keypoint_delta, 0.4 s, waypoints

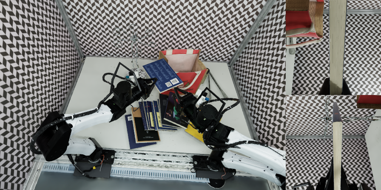R 149 580 396, -49 0 87, 0 100 0, 45. L 57 582 468, 78 0 63, 0 -100 0, 9. Camera 867, 0 83 55, 100 0 0

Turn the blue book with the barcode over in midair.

R493493517499496500499505499 L500500500500509500500491500
